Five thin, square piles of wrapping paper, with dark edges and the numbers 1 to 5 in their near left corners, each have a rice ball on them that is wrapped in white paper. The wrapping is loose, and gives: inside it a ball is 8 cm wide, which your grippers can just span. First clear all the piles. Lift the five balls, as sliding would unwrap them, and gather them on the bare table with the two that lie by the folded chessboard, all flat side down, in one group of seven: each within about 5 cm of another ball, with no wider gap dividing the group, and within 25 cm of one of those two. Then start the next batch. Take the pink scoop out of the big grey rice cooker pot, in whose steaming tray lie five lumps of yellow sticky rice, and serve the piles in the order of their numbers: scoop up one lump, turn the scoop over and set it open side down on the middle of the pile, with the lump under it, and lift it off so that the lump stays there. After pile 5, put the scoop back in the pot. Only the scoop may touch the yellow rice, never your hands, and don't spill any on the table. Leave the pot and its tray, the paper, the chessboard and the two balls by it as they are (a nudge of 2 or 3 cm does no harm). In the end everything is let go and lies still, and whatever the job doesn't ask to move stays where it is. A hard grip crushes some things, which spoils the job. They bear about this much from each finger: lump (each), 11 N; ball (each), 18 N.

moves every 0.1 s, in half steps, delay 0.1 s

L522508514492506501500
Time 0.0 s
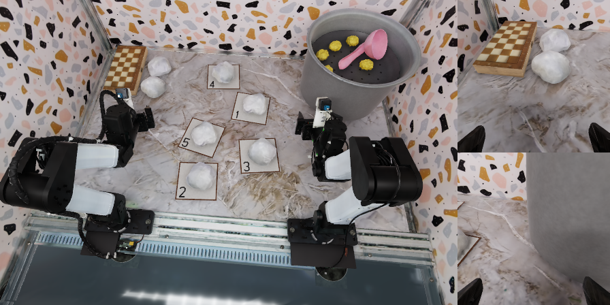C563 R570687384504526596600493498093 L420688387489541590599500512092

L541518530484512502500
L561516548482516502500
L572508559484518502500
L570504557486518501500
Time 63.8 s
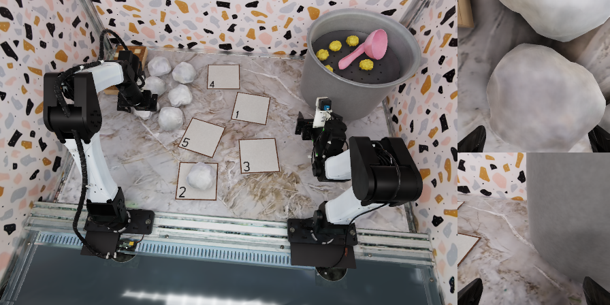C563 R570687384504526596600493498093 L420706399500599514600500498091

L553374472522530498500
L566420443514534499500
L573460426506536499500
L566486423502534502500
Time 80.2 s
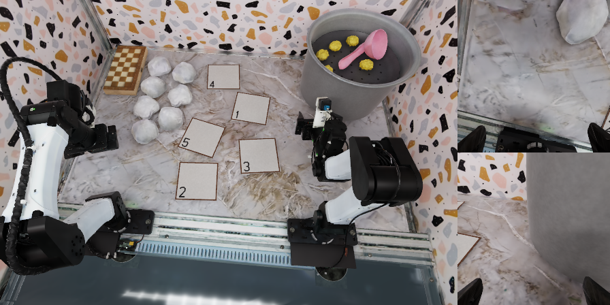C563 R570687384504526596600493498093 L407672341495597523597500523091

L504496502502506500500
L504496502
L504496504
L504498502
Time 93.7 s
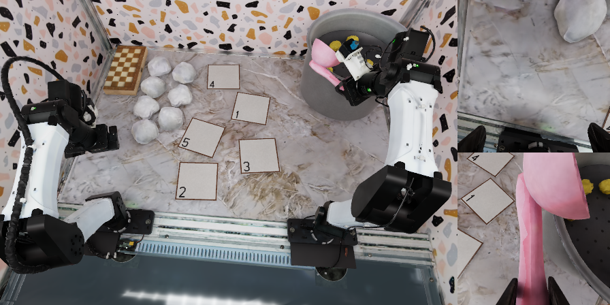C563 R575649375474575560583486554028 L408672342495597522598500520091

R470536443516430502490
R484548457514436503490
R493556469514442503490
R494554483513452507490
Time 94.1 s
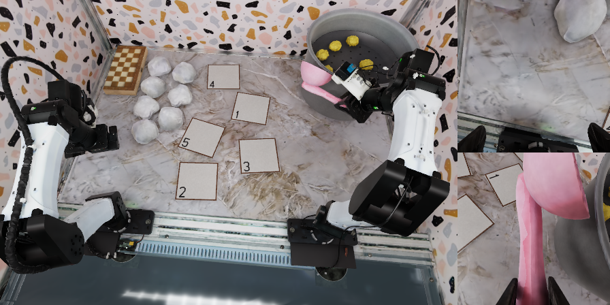C563 R576657368461576552564482574028 L408672342495597522598500520091

R499558486509460509490
R501556492509464509490
R508560495509468509490
R502542498509474511490
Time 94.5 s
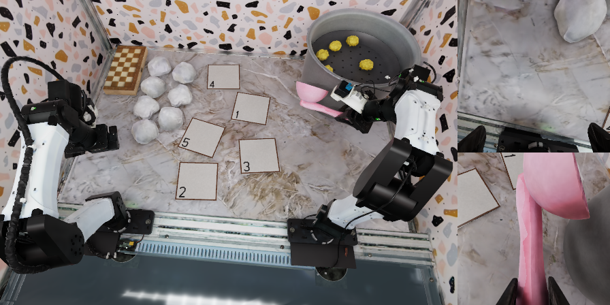C563 R580670366454577544550481585028 L408672342495597522598500520091

R502542502511478511490
R503546506511482513490
R507560507509484513490
R503546506507488513490
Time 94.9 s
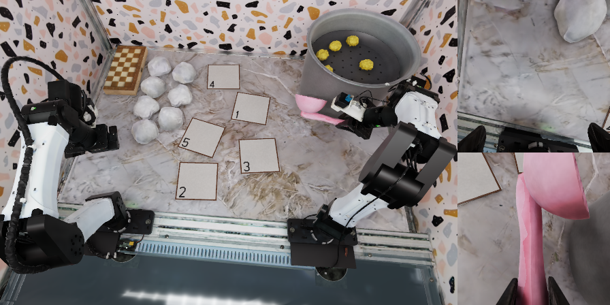C563 R583681366451578539541481589028 L408672342495597522598500520091

R497546508508490515490
R495550511508494515490
R493556509506496517490
R483562510506500517490
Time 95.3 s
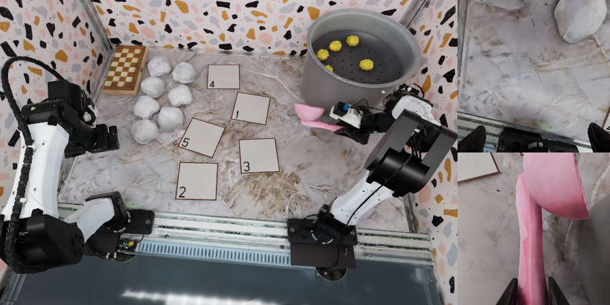C563 R586692367449578536537482591028 L408672342495597522598500520091

R475552515508500515490
R473532515510500515490
R471524513508500517490
R465518508506500517490
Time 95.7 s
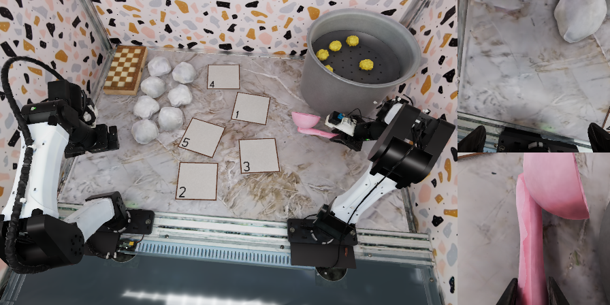C563 R586703367449578536537482591028 L408672342495597522598500520091

R460518502502500520490
R460514500500500520490
R464510500500500520490
R468502499502500520490
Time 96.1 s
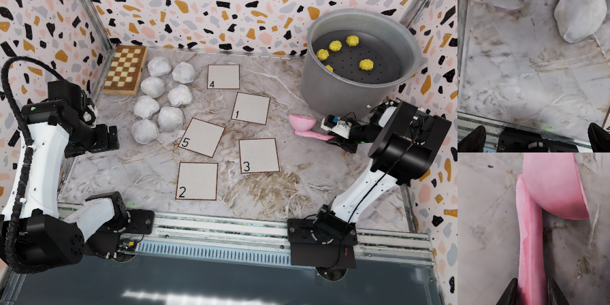C563 R584708368449578536536482591028 L408672342495597522598500520091

R467500495500500520490
R467504491498500520490
R467508487496500521490
R466512485494500521490
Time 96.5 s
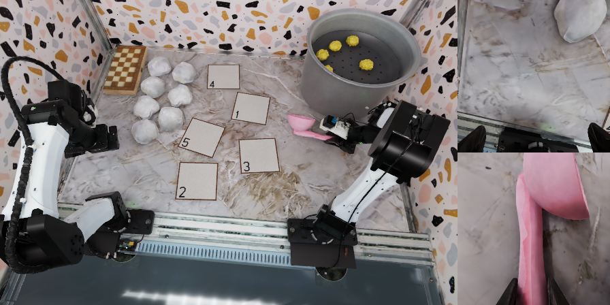C563 R583709369447577537537481591028 L408672342495597522598500520091

R470510485492500519490
R472508483492500517490
R474506483491500515490
R476504482491500513490
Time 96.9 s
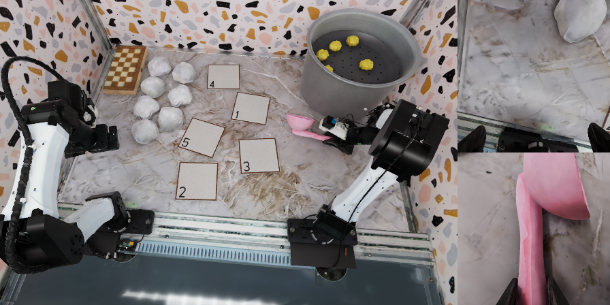C563 R582710369445575537537482591028 L408672342495597522598500520091

R476504482491500513490
R476504482491500513490
R478504484493498511490
R482502486495498509490
R487500489495498507490
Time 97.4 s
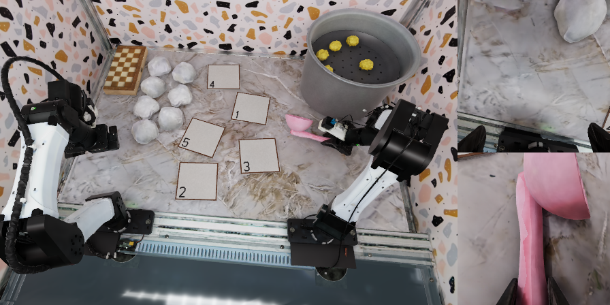C563 R581710368443574536538484591028 L408672342495597522598500520091

R489500489495500507490
R491500491496500504490
R495500494
R498502496
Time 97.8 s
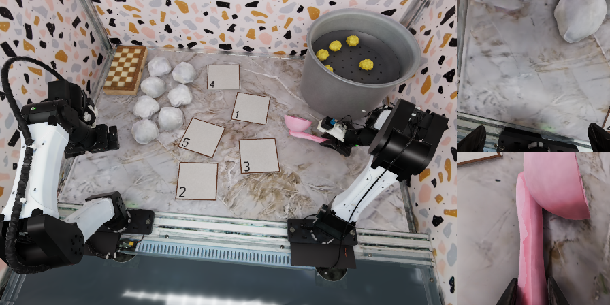C563 R579710367442573535538486592028 L408672342495597522598500520091

hold
hold
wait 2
R502504500
R502504500498500500514
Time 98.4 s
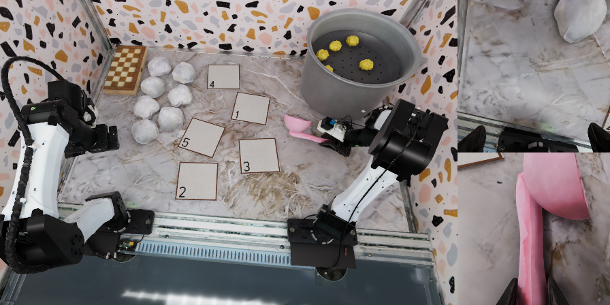C563 R579710367441573535538487592028 L408672342495597522598500520091

R502504500498500500506
hold
R507492509506500497500
R508488515508500497500
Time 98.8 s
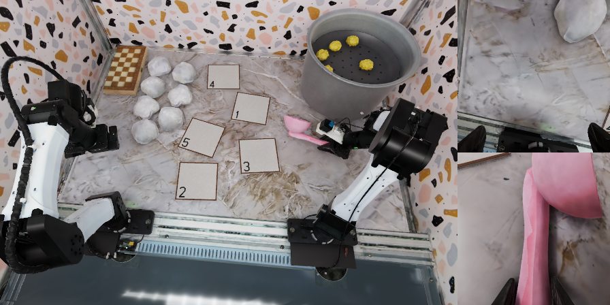C563 R578712365440574532538491592034 L408672342495597522598500520091

R508488515508500497500
R508488515508500497500
R508488515508500497507
R507490513508500497507
R505490512508500497500
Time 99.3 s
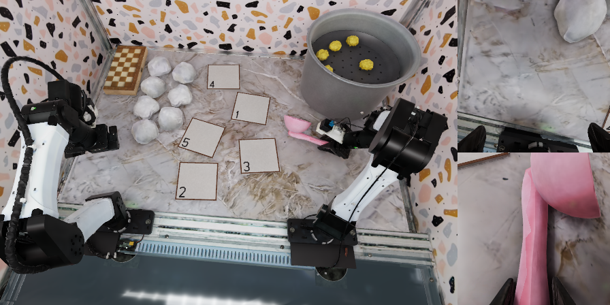C563 R578712365440574532538491592038 L408672342495597522598500520091

R503492510506500497500
R503492506
R502494504
R500496502
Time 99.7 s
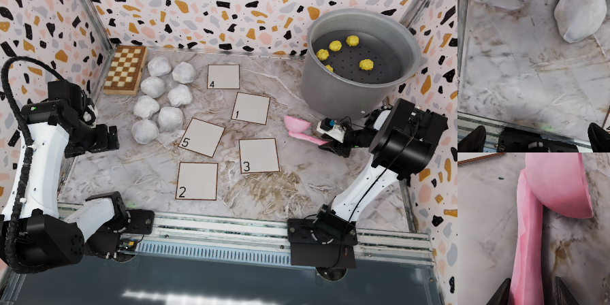C563 R579711366441574533538488592040 L408672342495597522598500520091

hold
R503486486498498502500
R505476471492496505500
R530468483494508497500
R548468495497518488500
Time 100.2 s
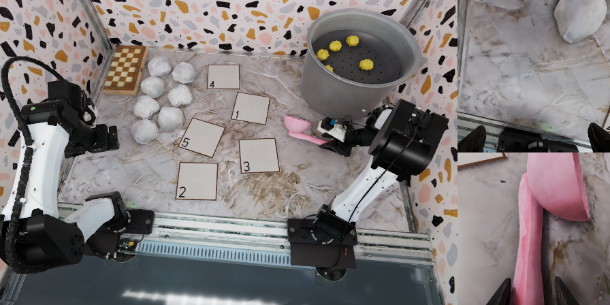C563 R580709366441574533537487592040 L408672342495597522598500520091

R546480497497520486500
R530490495494522481500
R517498494491526475500
R507502489491532469500
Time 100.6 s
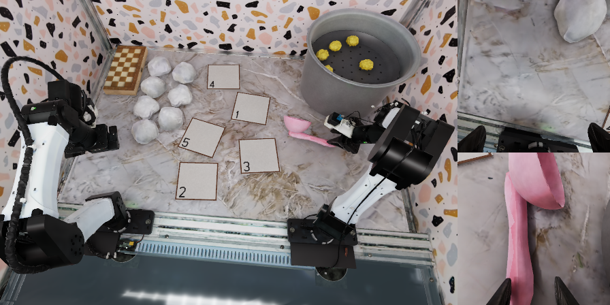C563 R585703367450577540543482588040 L408672342495597522598500520091

R499504488489534467500
R499506490488536465500
R505508491488538465500
R507510491490538465500
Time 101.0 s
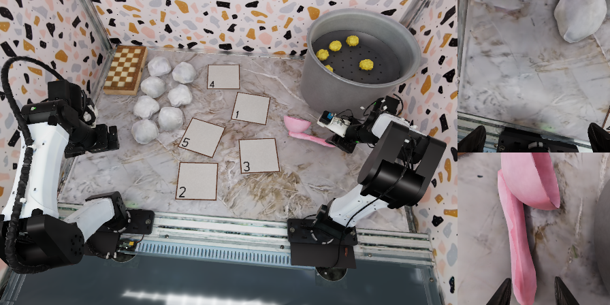C563 R583701366467584544550476583040 L408672342495597522598500520091

R509510489492538465500
R507510491495530472500
R508510495496522480500
R508512497497514486500
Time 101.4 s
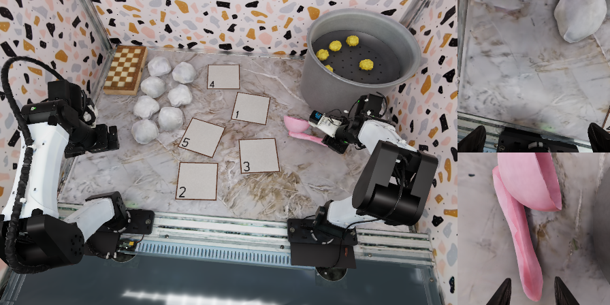C563 R580700365484588545556470578040 L408672342495597522598500520091

R504512496497510488500
R497512494499506490500
R495508494499504490500
R500510498495546515500
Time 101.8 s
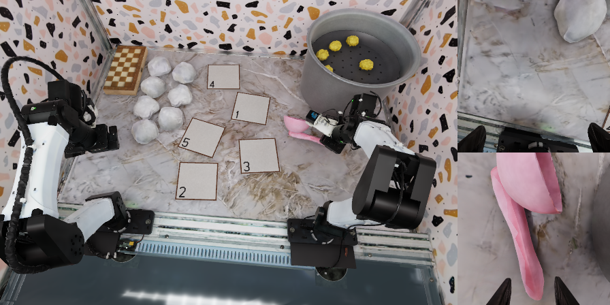C563 R579699365489589545556468577040 L408672342495597522598500520091

R506510497490588537500
R510512497486622556500
R510512497484640564500
R510512497485648568500
